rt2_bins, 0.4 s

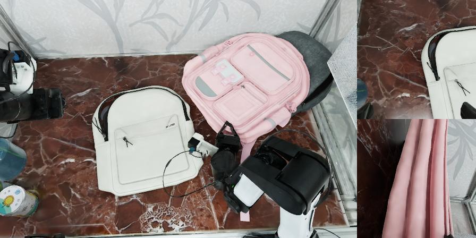R 339 -183 85, 97 -21 -15, 15 -2 99, 47. L 329 303 284, 55 3 -83, 5 -100 -1, 90. Camera -7 -26 789, 48 0 -87, -4 -100 -2

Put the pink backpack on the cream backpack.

0 120 130 176 120 111 132 255 128 128 128 128 128 128 8
